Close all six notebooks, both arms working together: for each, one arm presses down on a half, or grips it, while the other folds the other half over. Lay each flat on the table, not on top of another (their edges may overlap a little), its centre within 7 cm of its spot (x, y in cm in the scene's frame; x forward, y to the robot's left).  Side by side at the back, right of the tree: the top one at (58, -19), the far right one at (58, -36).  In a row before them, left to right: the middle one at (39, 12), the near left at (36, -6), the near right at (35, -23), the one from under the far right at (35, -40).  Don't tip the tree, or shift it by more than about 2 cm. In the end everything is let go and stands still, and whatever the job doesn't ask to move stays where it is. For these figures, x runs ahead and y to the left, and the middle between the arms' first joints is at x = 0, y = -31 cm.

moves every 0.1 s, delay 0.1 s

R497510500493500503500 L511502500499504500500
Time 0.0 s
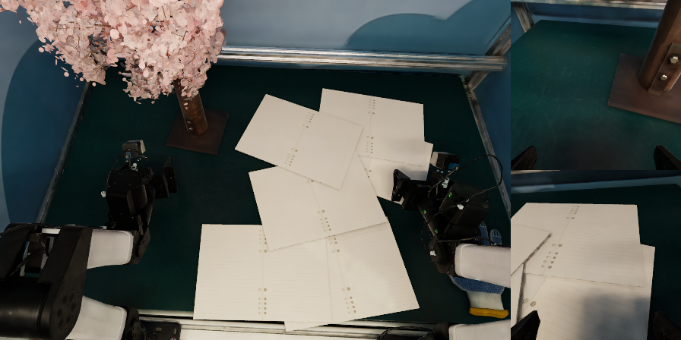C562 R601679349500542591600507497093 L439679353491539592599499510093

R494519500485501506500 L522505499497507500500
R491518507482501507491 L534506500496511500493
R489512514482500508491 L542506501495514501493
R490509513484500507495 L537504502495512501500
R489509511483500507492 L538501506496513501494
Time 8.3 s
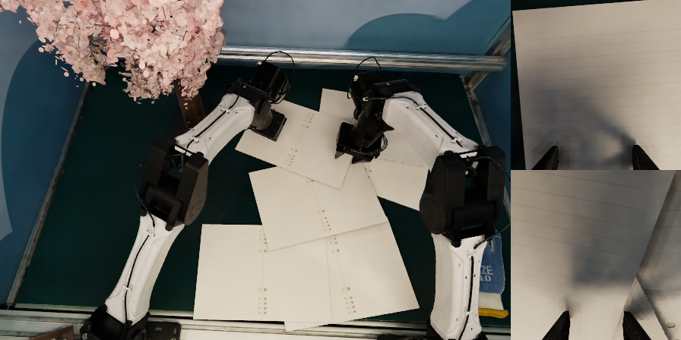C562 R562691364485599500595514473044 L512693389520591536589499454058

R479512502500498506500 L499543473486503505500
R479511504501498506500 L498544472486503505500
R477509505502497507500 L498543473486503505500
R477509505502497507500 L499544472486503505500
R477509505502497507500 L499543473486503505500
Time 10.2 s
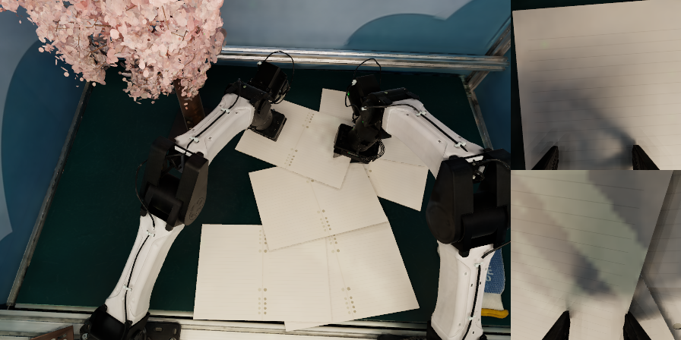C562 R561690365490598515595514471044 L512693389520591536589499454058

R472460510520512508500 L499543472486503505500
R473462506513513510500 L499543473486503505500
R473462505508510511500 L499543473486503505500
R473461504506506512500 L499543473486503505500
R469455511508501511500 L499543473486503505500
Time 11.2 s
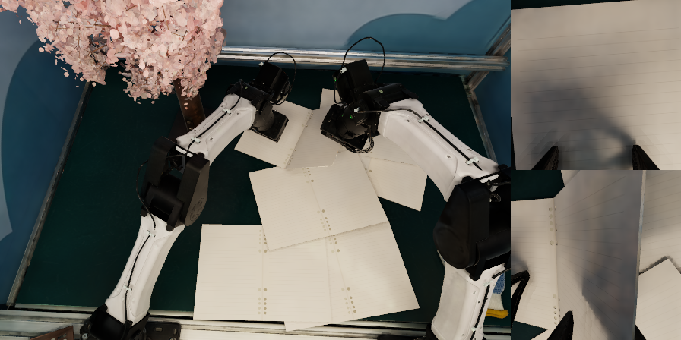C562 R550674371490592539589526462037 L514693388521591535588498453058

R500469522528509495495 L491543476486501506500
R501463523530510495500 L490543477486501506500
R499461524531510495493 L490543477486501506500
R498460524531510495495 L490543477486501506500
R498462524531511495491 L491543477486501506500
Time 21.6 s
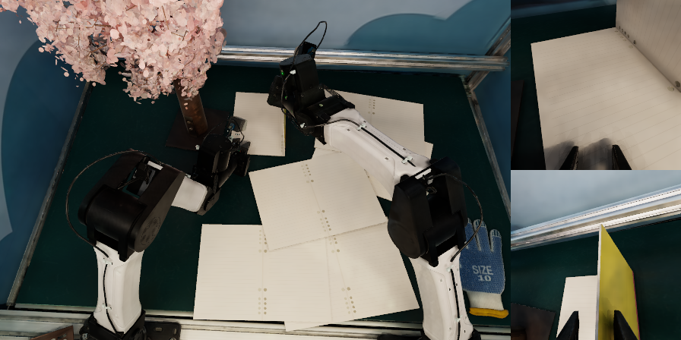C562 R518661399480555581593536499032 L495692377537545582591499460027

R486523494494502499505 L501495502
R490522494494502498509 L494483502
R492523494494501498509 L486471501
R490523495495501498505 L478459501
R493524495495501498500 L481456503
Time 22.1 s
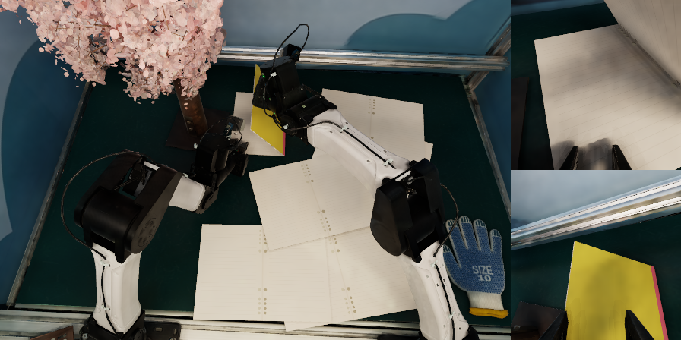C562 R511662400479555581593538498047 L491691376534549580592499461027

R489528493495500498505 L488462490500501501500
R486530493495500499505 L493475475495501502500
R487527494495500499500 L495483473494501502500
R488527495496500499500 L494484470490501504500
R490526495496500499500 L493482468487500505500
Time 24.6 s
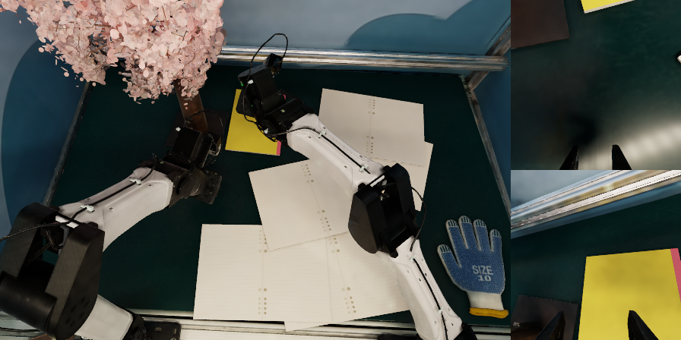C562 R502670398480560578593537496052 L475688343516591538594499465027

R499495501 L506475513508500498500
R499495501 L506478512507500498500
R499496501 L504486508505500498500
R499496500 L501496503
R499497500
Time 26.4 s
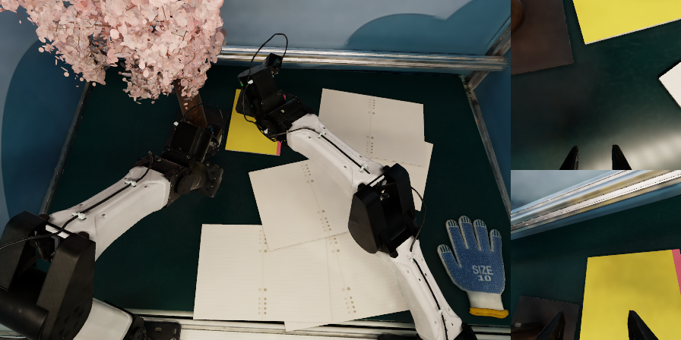C562 R502669398480559578593537496052 L476682346518588545593499464027

R500498500
R500498500
R507502496497496495500 L504503493493496498500
R515507491494492489500 L508506485487491496500
R528509486490489485500 L516505482482488494500
R539509482488488483500 L524502483479487493500
R538502487490490486500 L520501487482490495500
R540498486491491488500 L519501486483489496507
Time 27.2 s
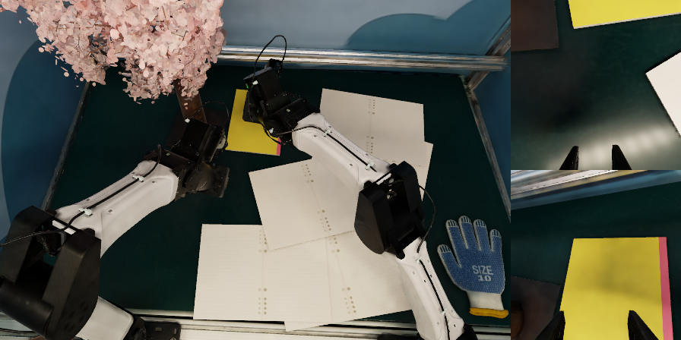C562 R509673394482569570597524502052 L482682343519592534596489476027

R539500482491490488500 L518501483482489497507
R540506476489489487500 L521501483482489497500
R541506474488489488500 L522500484482489498500
R542506474488490489500 L521501484483489498500
R543507471488490490500 L520502484483488499500
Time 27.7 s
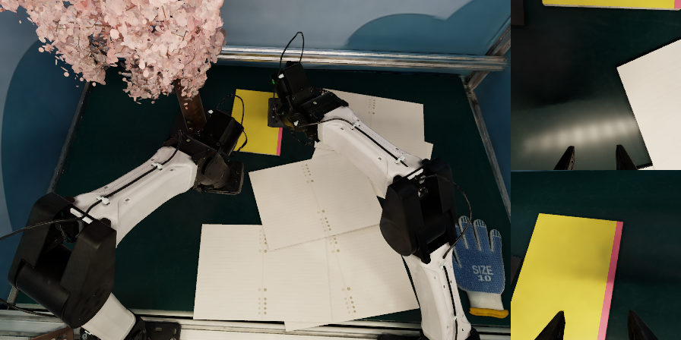C562 R522674388485578561599513508052 L490681339519595523598483488033

R531505477490492493500 L513504486486491500500
R529504475490492493500 L514506486486491501506
R530503472490491493500 L515509486486491501506
R537506465488490492500 L520510486485490501500
R530503473490493494500 L515508487488492501500
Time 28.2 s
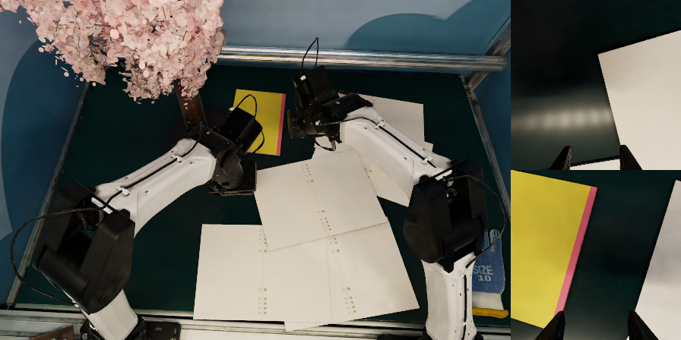C562 R535676378488586550599504516052 L498681335519597512598481503039

R529502473490493495500 L513511487488492502500
R529504469490492496500 L513514488489492502500
R534508461487491495500 L517517489488492502500
R537507459488491495500 L516520489490495503500
R536506460489491496500 L514519491492498503500
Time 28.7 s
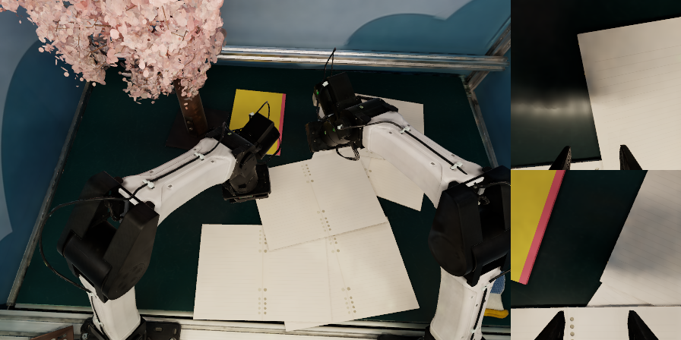C562 R547677368490591540597501522052 L505686333518598505598482512039

R531507462490491497500 L510516493494499503500
R528513463490492498500 L506510496495499503500
R527518464490492498500 L503506498496500502500
R521517470492494499500 L501503498497500502500
R519518472492497499500 L500503498497500502500
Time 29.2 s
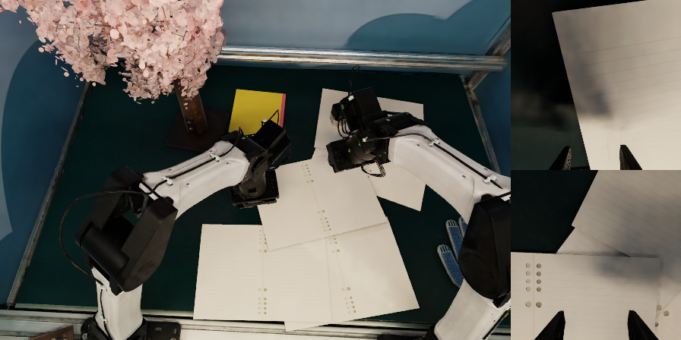C562 R557680356491595531596499529052 L507689331516599502598484514039

R519517473492499499500 L500503498497500502500
R514523478494500499500 L500503497497500502500
R510527485495500500500 L499503497497500502500
R504524491497499501500 L498503496497500502500
R502520495497499501500 L498502496
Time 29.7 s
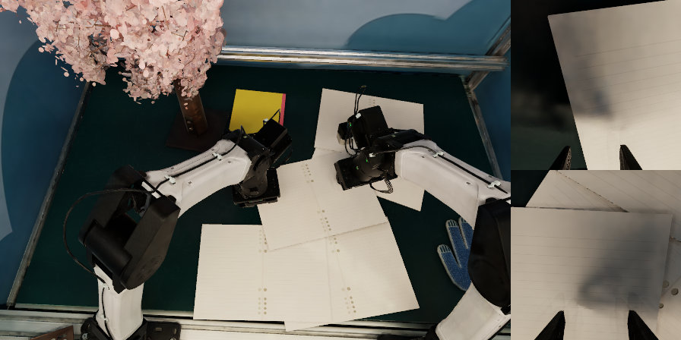C562 R562688349493596526596499529052 L507690331515599501598485514039

R500522487493498501500 L499501497
R500526480489497500500
R501528475487497499500
R501529472486497499500
R502528472485498499500
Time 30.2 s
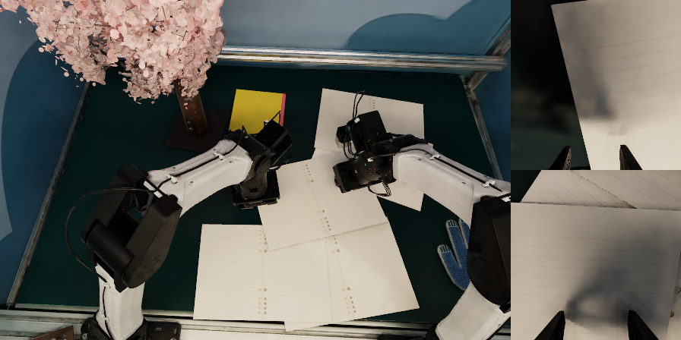C562 R562691348492597525596500530052 L507690331514599500598486514039

R502526472486498499500
R502526471485498499500
R502528469484497499500
R502530467483497499500
R502531464482497499500
R502533463481497499500
R502533463481497499500
R502533463481497499500
R501532463481497499500
R501532463482497499500
R501532464482497499500
R501532464482497499500
R501532463481497499500
R502533463481497499500
R502533463481497499500 L500506499
R501532464482497499500 L500512497500501500500
R501532464482497499500 L500516496
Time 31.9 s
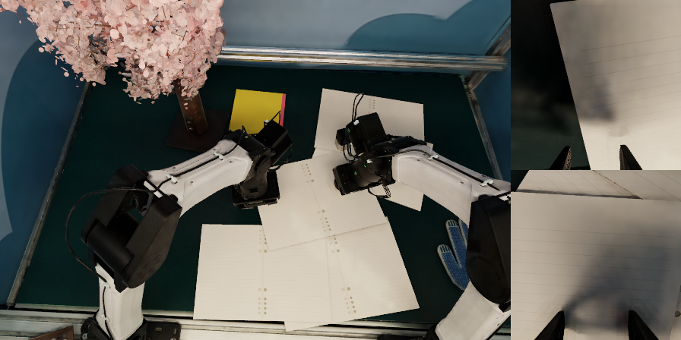C562 R562692347492597524595501530052 L507691330514599500598486514039

R501533463482497499500 L500518496
R501533463481497499500 L500520494498501502500
R502533463481497499500 L499524492496501503500
R502533463481497499500 L505518494497502502500
R501533463481497499500 L512516497498502500500
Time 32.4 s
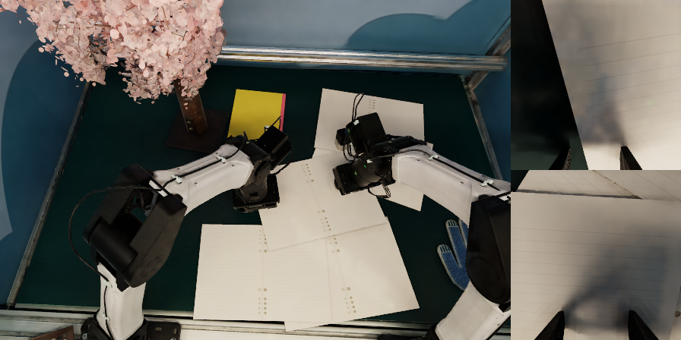C562 R562692347492597524595501530052 L507694330514599499598486514039

R501532463481497499500 L517515499499502498500
R501532463482497499500 L520514500500503497500
R501532464482497499500 L519514500500503496500
R501532464482497499500 L518512501500502496500
R502533463481497499500 L517510502500502496500
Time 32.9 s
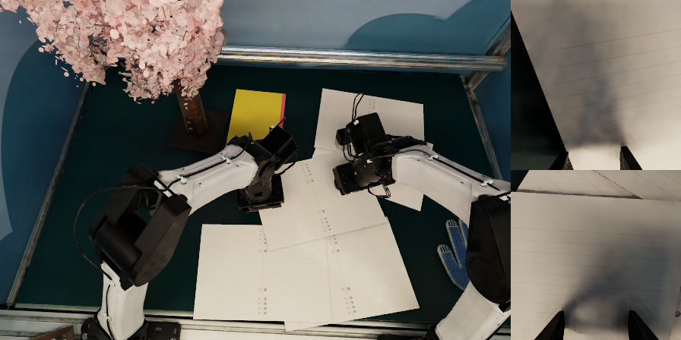C562 R562692347492597524595501530052 L510694330515599500598485513039

R502533463481497499500 L518509503501502495500
R502532463481497499500 L520507504501503494500
R501533463481497499500 L523505505502503493500
R501532464482497499500 L524504506503503493500
R501532464482497499500 L523505506503503493500
R501532464482497499500 L523505506503503493500
R502532463481497499500 L523505506503503493500
R502533463481497499500 L523505506503503493500
R502532463481497499500 L523505506503503493500
R501532464482497499500 L523505506503503493500
R501532464482497499500 L523505506503503493500
R501532464482497499500 L523505506503503493500
R501533463482497499500 L527492510505502490500
R502533463481497499500 L531480515508502487500
R502533463481497499500 L531475517512501488500
R502533463481497499500 L531471519517499489500
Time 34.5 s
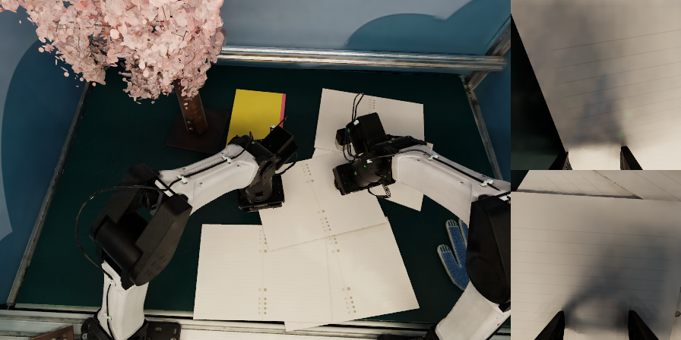C562 R562692347492597524595501530052 L510694330515599500598485513039

R502532463482497499500 L531465519524497491500
R501532463482497499500 L532460519529496491500
R501533463481497499500 L531459515529493490500
R502532463481497499500 L529461513526490488500
R501532463481497499500 L527465511519487488500
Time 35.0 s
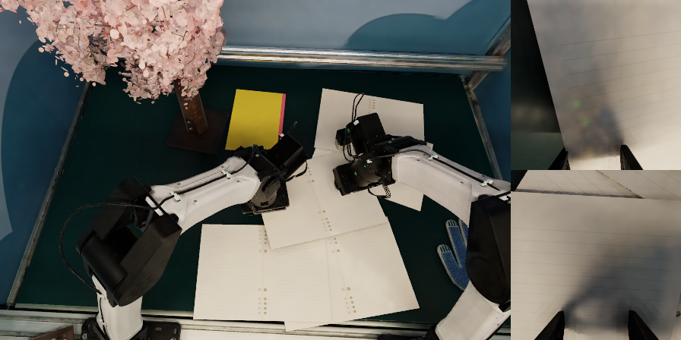C562 R562692347492597524595500530052 L512687330510597520598486517040

R501532464482498499500 L524469509512486488500
R501532464482498499500 L522467509508489488500
R501532464482498499500 L522463508506492488500
R501532464482498499500 L528457514507498489500
R501532464482498499500 L534454519509502491500
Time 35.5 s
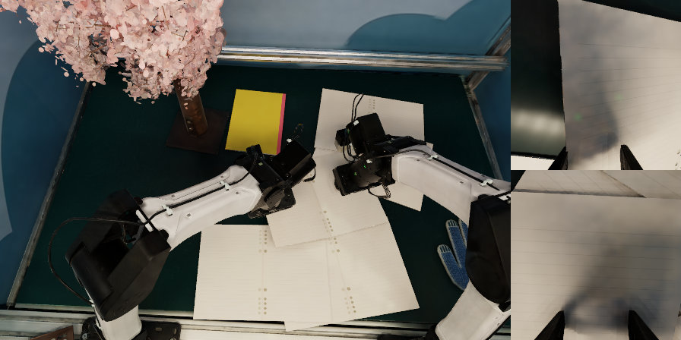C562 R562692347492597524595500530052 L514682330510596527594482529040

R501532464482498499500 L537459508508502491495
R501532464482498499500 L538468496506500492495
R501532464482498499500 L536480482502500495488
R501532464482498499500 L531484476499499497491
R501532464482498499500 L528485480499499498485
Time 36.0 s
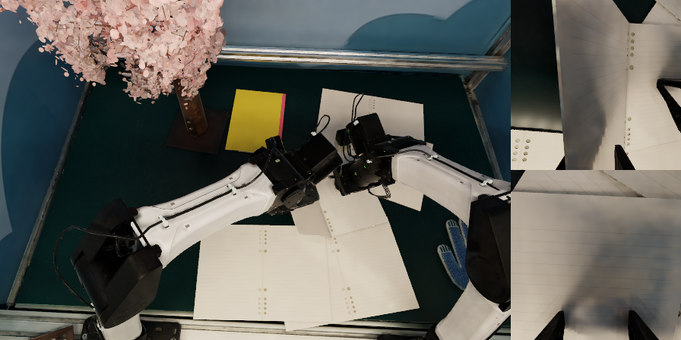C562 R562692347492597524595500530052 L526670327519593531593473525029

R501532464482498499500 L526487485500499499490
R501532464482498499500 L519491492500499500490
R501532464482498499500 L514494497501499500495
R502527469484498499500 L505497501501499501495
R502523474487499499500 L501498502
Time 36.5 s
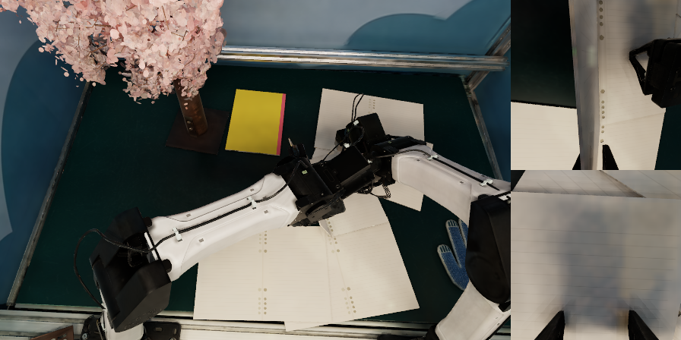C562 R562692347492597524595500530052 L537666320522593530593470523011

R503518480489499500500 L499498504501499501489
R503514485491500500500 L499498504502499501491
R503511489493500500500 L499499504
R503508491495500500500 L498500503502501503500
R503506494496500500500 L497500503502501503500
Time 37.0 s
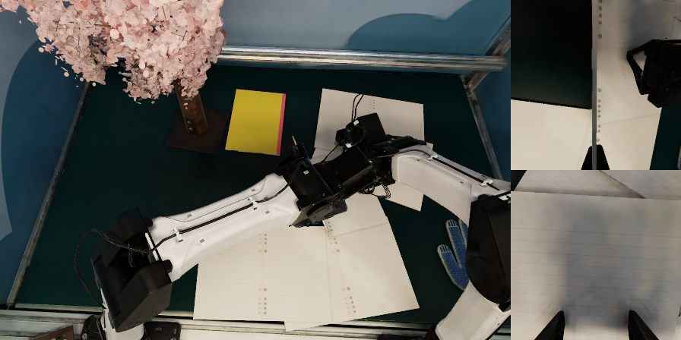C562 R562692347492597524595501530052 L537665320523593530592469526002

R503504496497500500500 L497500503502501503499
R503502498 L497500503
R503500500499500500500 L497500503
R503498502 L497500503
R503498502500501500500 L497500502
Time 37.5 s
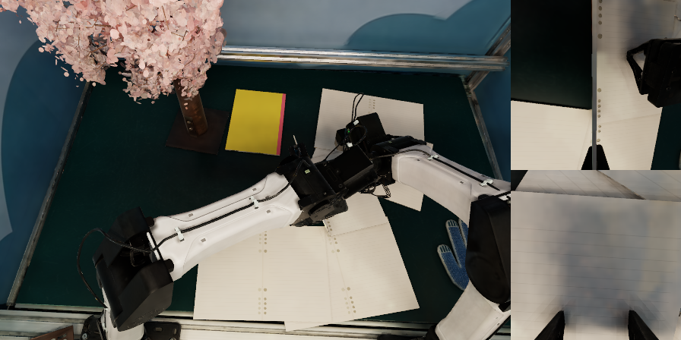C562 R562692347492597524595500530052 L537665321523593530592470525002

R502498502 L498500502
R502499501 L498500502
R502499501 L498500502
R502499501 L498500502
R502499501 L499500502
R502499501 L499500502
R502500500 L499501501
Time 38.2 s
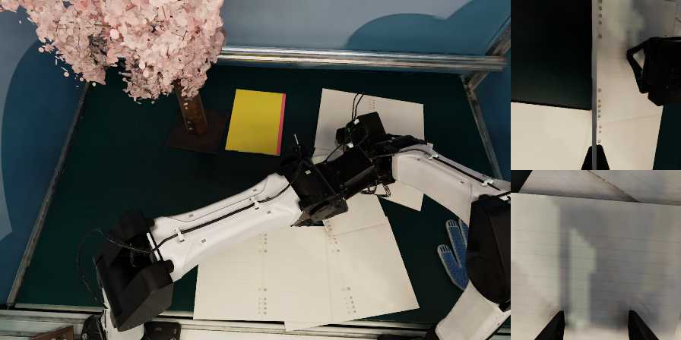C562 R562691348492597525595500530052 L537665321522592531593470523002

R502501499 L499501501
R501501498 L499501501
R500501498 L498501501
R500501498 L498501501
R500501498
R500501498 L499501501
R500501498
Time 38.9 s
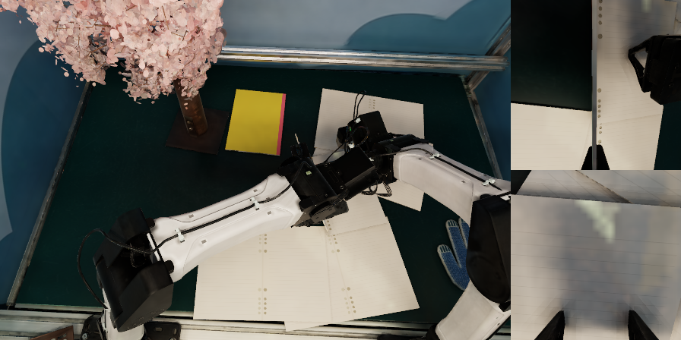C562 R562691348492597525596500530052 L537665321522592531593470523002

hold
hold
hold
hold
R504486501 L499499501
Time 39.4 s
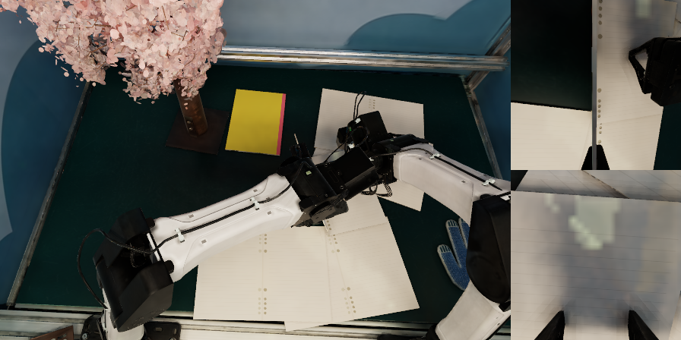C562 R563691348492597524596500530052 L537665321522592531593470523002

R507472502 L499498501
R509464503 L499497500
R501469499502497501500 L496493495
R491479493503495502500 L493490489500500498499
R477489483503491502500 L481487481
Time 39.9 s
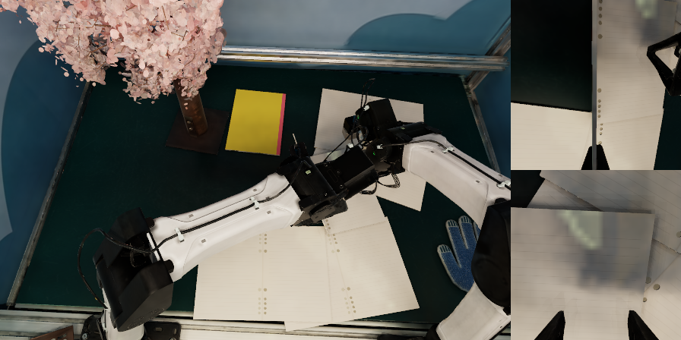C562 R564682350492596526596500529052 L537665321521592532592471525002

R467494478504489502500 L470483472499502498499
R472497480503490502500 L475484474499503499499
R470496482504490503500 L476483473498505497499
R467495485506489504500 L476484473498506495499
R466495484506489504500 L475485471498506494499
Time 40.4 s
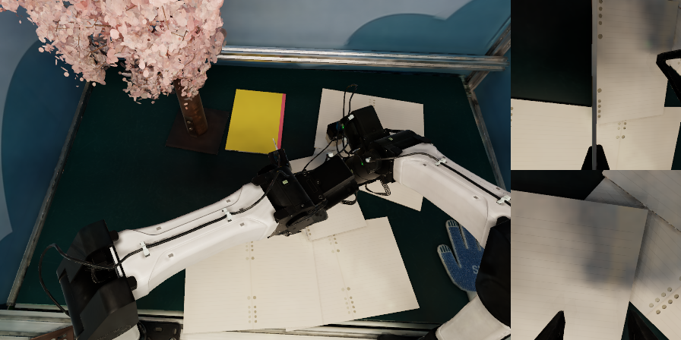C562 R554681344488595528592500540052 L523664315516593533593475526002

R459494484507487504500 L473485472498507494499
R457493487507488505500 L473487474498508493499
R459494489507489505500 L473490475498509493499
R458494492507489506500 L472491476497509493499
R457493495508490506500 L474491477497510492499
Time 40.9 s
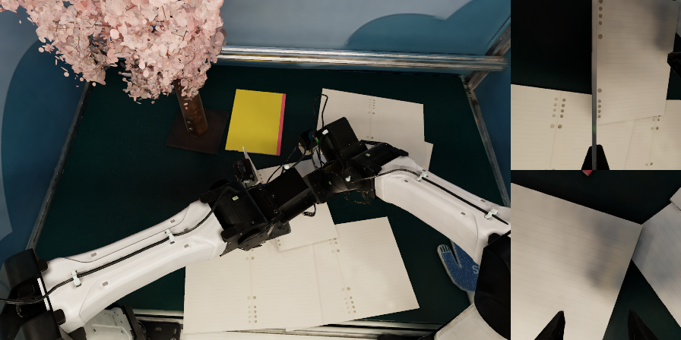C562 R539679339480593531585500553052 L507662309514594532594478525002

R457494497508490507500 L474492478496511492499
R454494501508491507494 L472493480496511492499
R451494505509491508494 L471494482496512492499
R452495508508492508500 L475495483496512492499
R451496510509493509500 L476495486496513492499
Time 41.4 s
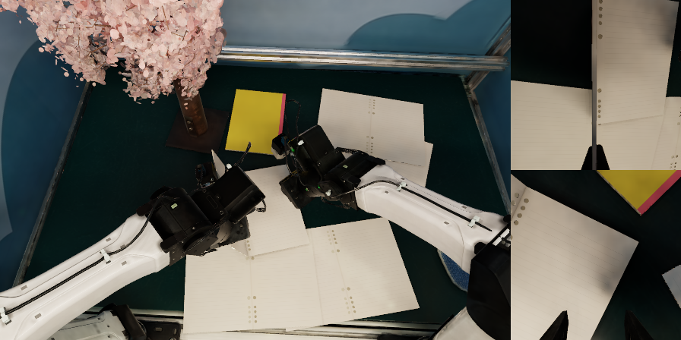C562 R522676338470588536577500564046 L488662307515594530595478523002

R450496511509494509500 L476495488497514491499
R454496512508494509500 L480495490498513491499
R452496514509495510494 L480494492499514490499
R452495516510495511493 L481493494500514490499
R459496514509496510500 L489493495500514490499
